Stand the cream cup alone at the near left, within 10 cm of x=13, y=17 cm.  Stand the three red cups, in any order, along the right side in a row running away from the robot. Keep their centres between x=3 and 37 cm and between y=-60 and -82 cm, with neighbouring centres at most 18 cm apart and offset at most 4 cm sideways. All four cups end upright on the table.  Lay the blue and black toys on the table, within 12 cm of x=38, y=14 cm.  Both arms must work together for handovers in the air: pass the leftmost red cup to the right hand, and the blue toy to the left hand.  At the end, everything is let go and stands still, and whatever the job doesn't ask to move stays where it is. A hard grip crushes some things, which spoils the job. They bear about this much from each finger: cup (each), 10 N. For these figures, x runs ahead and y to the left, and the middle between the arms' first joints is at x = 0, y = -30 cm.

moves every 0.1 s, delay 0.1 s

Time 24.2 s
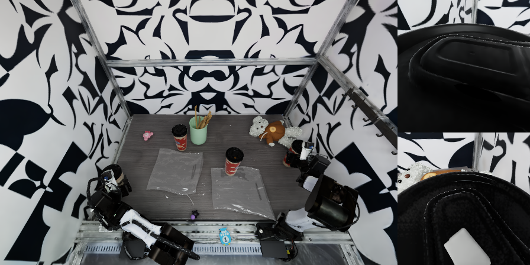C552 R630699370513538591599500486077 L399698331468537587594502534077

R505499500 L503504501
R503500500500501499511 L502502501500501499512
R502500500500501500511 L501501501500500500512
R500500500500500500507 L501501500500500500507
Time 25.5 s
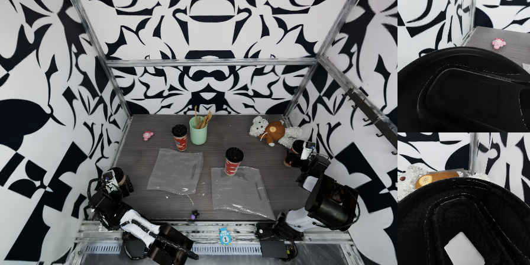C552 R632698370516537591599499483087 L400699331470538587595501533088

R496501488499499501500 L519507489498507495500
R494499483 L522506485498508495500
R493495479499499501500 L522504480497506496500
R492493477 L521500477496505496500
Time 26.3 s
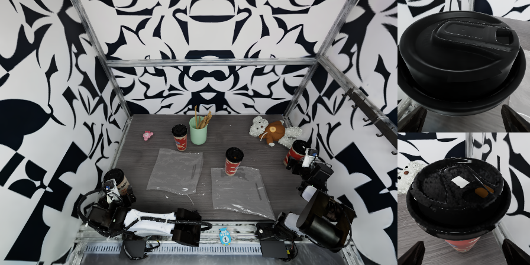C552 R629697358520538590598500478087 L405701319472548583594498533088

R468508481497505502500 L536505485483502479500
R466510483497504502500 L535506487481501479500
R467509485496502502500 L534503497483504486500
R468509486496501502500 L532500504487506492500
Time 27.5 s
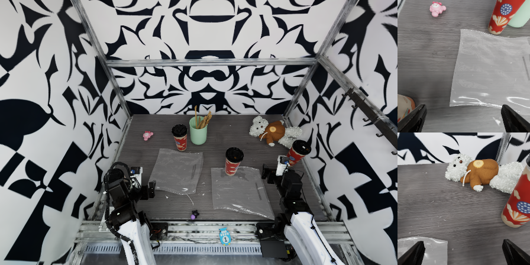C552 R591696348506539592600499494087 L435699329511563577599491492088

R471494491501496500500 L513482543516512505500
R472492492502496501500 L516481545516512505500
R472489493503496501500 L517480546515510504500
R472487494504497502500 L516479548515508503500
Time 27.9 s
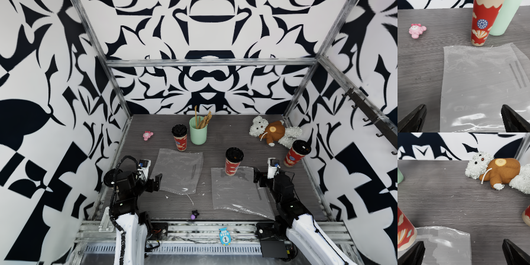C552 R579697345495540592600499505087 L443697340524555580596495474088

R470485494504496502500 L515480548514506503500
R469484494504496502500 L515479549514506502500
R471482495504497503500 L515477550514505502500
R472482496505497503500 L516473552514505501500
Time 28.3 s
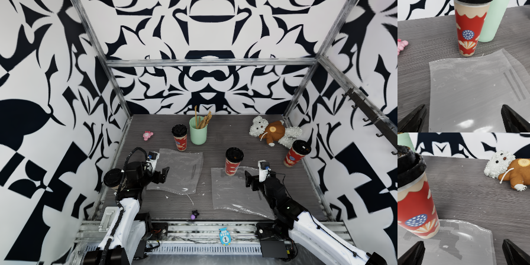C552 R567697342485541590599498517087 L450700351534553578593496463088

R476481498505498504500 L516471552514505501500
R479481499505499504500 L515471550514505500500
R487480502505501504500 L508475538512502500500
R489481502505501504500 L506479531511502500500
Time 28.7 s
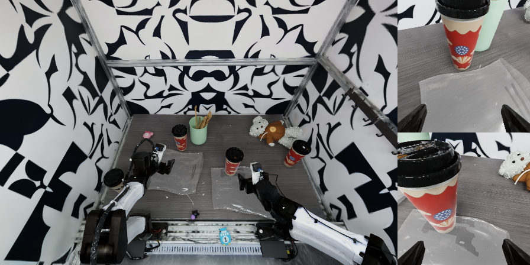C552 R558697339479542588597498524087 L456699363540550577589498455088

R488482501505500504500 L507482528509502499500
R486483500505499504500 L508485528508503499500
R486482500504499504500 L508486526507504498500
R489481502505500505500 L507485522508503498500
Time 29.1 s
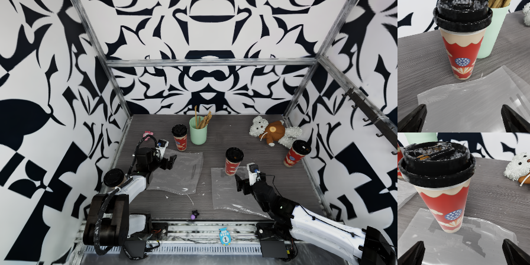C552 R555697338477542588596497526087 L458699369542547578588499453088

R490481502505501505500 L507484520508503498500
R491483502504501504500 L506485519507503498500
R491483501504501504500 L506485518507503498500
R491482502504501504500 L505486518507503498500
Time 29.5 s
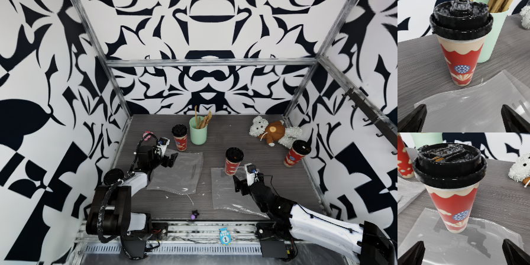C552 R552696338475541588596497528087 L460699373544545578587499451088

R491483501504501504500 L505487517507503498500
R492483502504501504500 L505487516507503498500
R493483502504501505500 L505486515507503498500
R495483503504501505500 L503486513506502498500
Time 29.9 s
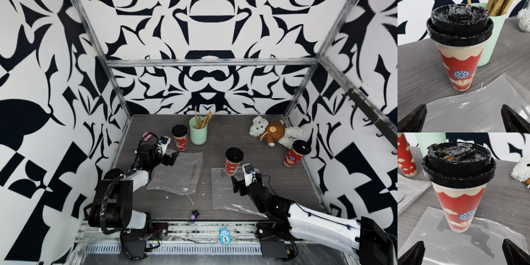C552 R550697337475542587596497529087 L461699375547543577586499449088

R496484503504502504500 L502486512505501499500
R497485503504502504500 L502487510504501499500
R497485503504501504500 L502488509504501499500
R497485503504501504500 L501490508504501499500
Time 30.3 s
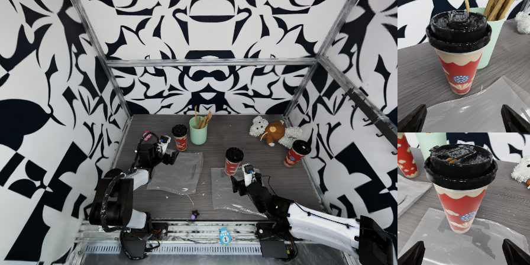C552 R549696337475541588596497529087 L461698376548541578585499448088

R497486502503501503500 L501490508503500499500
R498489502502501502500 L501492507
R500494501 L500494505
L499498502
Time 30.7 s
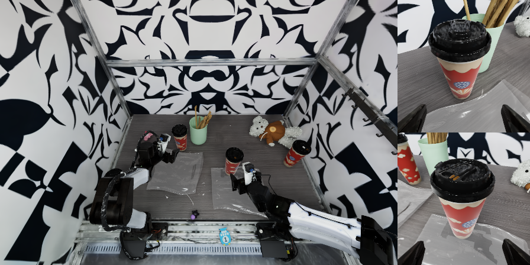C552 R548692338474538589596499528087 L462696378549538578585500447088

R502502499 L499501500
R501503499
R501504499
R501504499
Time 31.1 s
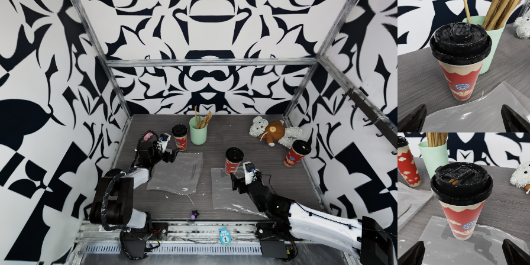C552 R548692338474537589596500528087 L462695378549538579585500447088

R501504499
R501504499
R500503499
R500503500
R500502500
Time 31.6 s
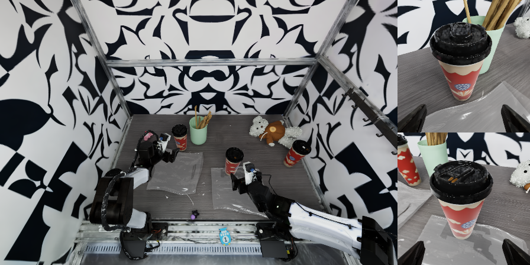C552 R549692338475538589596499528087 L462695378549538579585500447088

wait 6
R492495505502498504500 L501500505502500500500
R485489511505495507500 L501498510503499500500
R483494521504496506500 L505503519
R485500528504497504500 L509505526503498500500
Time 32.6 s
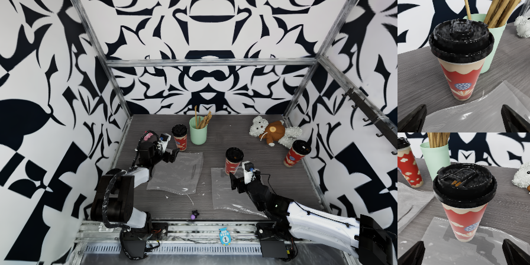C552 R547692340473536589596501529087 L462697379549538578585499447088

R488507529502498501500 L511505530503499500500
R488504527502498501500 L511505529
R488495523504497503500 L508502526503498500500
R488491522505498504500 L508500523503498500500
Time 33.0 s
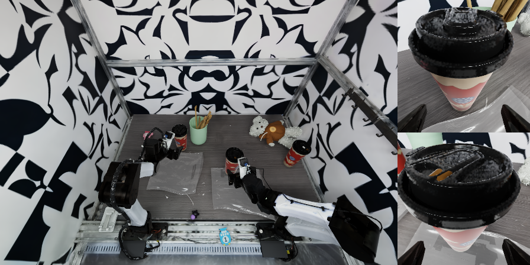C552 R546700348476541588596498527087 L466702387550540577584499446088

R488488520505498504500 L507498520503498500500
R489488518504498504500 L506498518
R490487516504498503500 L504498516
R491488514504498503500 L503497514
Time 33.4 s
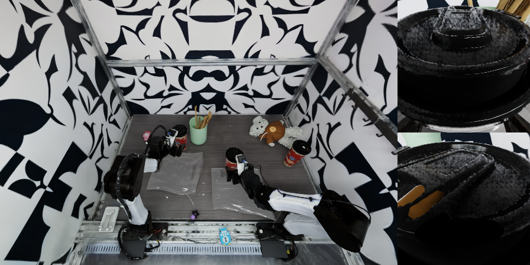C552 R545701353476541588596498527087 L469703392550539578584499446088

R491489513504498502500 L503497512
R492490513503498502500 L503496511
R492490513503498502500 L503497511
R493489512503498502500 L503497511
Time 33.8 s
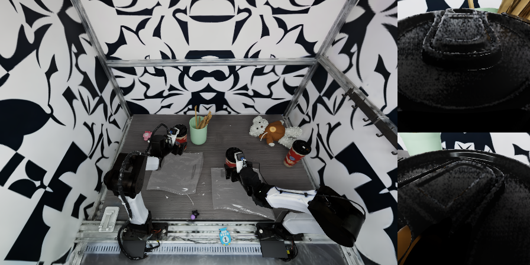C552 R544701355476540588596498527087 L471703394549539578585499447088

R494490509503498502500 L502498511
R494491507503498502500 L502498510
R495491505503498502500 L501498508
R495491505503498502500 L500498505
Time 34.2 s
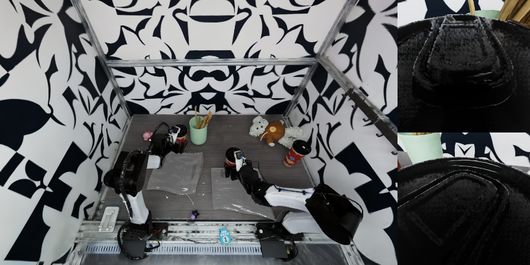C552 R543701357476540588596499527087 L472703397549538578585499447088

R495491505503499502500 L499499504
R496491505503499502500 L499499503
R496493504 L499499503
R498495503 L499499503
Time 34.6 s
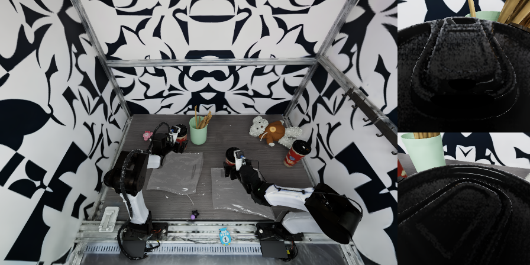C552 R542699358475538589596499528087 L472703397549538578585500447088

R499498501 L499499503
L500499503
L500499502
hold
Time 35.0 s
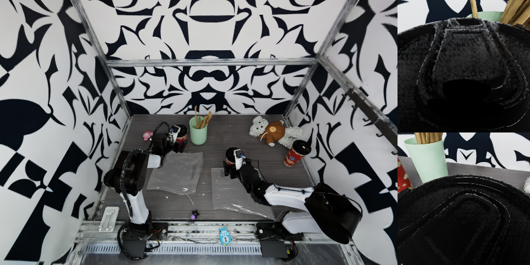C552 R542698358474537589596500528087 L472703398548538579585500448088

hold
hold
R500500500500500500493 L500500501500500500491
R501500501500500500493 L501500501500500500491
R500500501500500500490 L501501501500500500489
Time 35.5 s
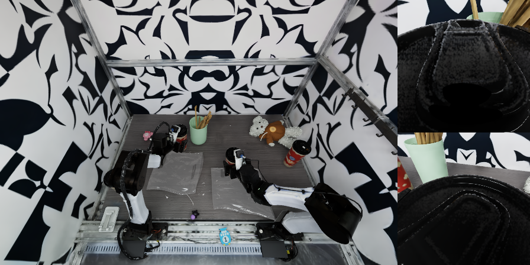C552 R542698358474537589596500528083 L472703398548538579585500448082

R500500501500500500494 L501501501500500500494
hold
hold
R500496500 L500497500
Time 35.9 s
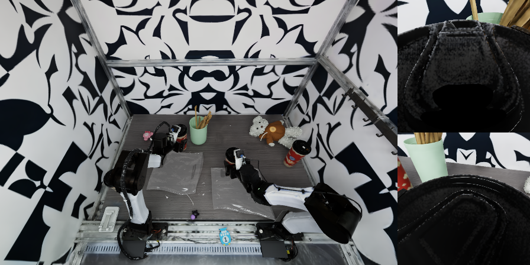C552 R542698358474537589596500528077 L472703398548537579585500448075

R500491500 L499493500
R500482500 L499484499
R501473500 L500474499
R501472499 L500471498
R502479498 L500469498
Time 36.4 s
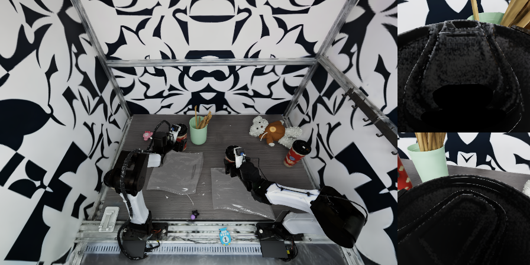C552 R541693359473536589596500529077 L472701399548539579586500448075

R504494497 L500477498
R504501497497500498500 L500486497
R503501497 L500490497
R502497498 L500490497
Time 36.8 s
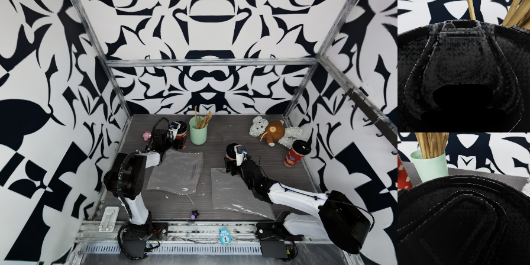C552 R542690359473537589596500529077 L472697399548539579586500448075

R501495499 L500488498
R501494499 L500488499
R501494500 L500491499
R501495500 L500496500
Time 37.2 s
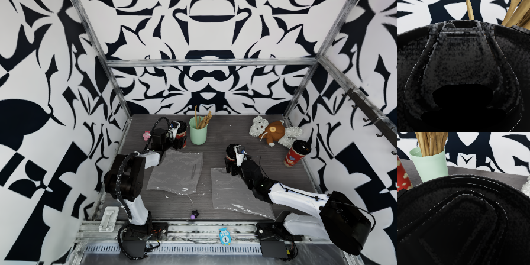C552 R542690359473538589596500529077 L472695398548538579586500448075

R500498500
hold
hold
hold
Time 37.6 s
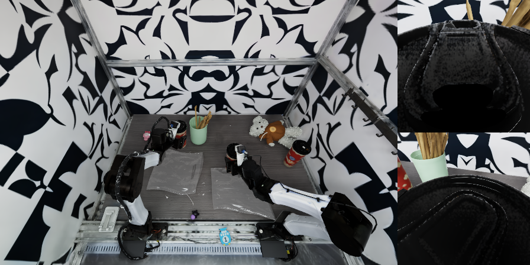C552 R542689359473537589596500529077 L472695398548538579586500448075

R507502499500502499500 L503500497500502500500
R513504498499504499500 L506501493500505500500
R526505495498508498500 L512501486500508500500
R537508492498511498500 L518502478500512500500
R546512490497514497500 L524503472500515501500
R550516489496515497500 L526509467498517501500
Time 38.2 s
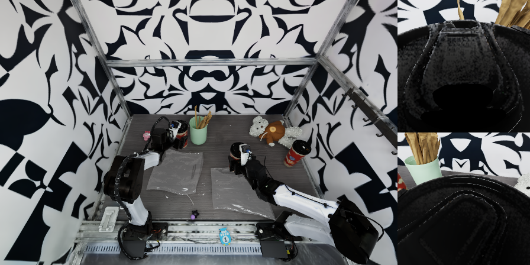C552 R548687358478536591597501523077 L475692396552536577583500444075

R550517489495516497500 L529512467497518501500
R550517489495515497500 L529512467497518501500
R549517489495515497500 L531511468497518501500
R549518488495515497500 L531510468498518502500
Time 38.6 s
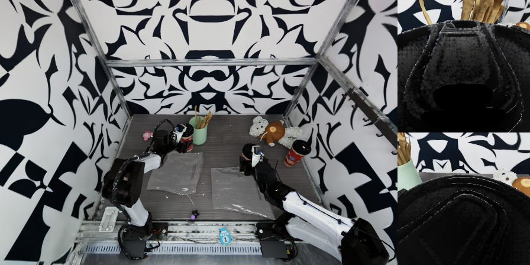C552 R563686356492535593600501509077 L484692389564536568573500432075

R547518488495515497500 L532510470498518502500
R547519487495515497500 L531510471498518501500
R547520487494515497500 L531510472497517501500
R546521486494515497500 L531508473498517501500
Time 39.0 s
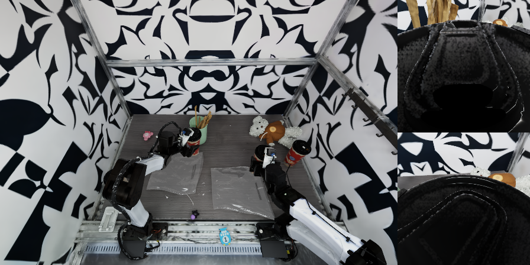C552 R577685353506535593600501493077 L493692382574537557561501421075

R544521485494514497500 L532506475498517501500
R541521484494513498500 L532504477499518501500
R540521484494512498500 L532503479499518501500
R538520484494511499500 L532506478498518501500
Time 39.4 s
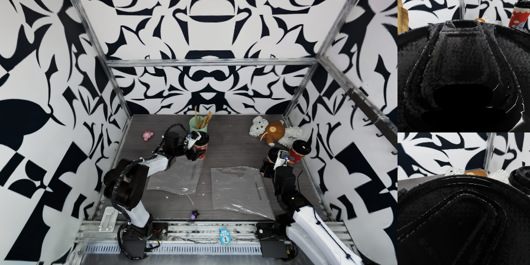C552 R592686350523535591597501475077 L503691375581537545548501412075

R537520485495510499500 L532511477497518501500
R536519486495510499500 L532515476496518502500
R535517488496510499500 L531516476496517502500
R535514490497510499500 L531514477496517502500
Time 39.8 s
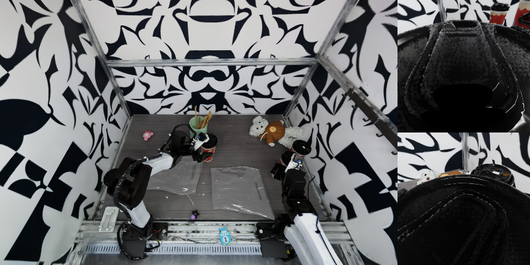C552 R607686345537534586591502460077 L514689369588536532533502406075

R537512493499510499500 L530513476496517502500
R538509496500511499500 L529514476496518502500
R537507501500510499500 L529515475496518502500
R536505505500510499500 L529515475496518502500
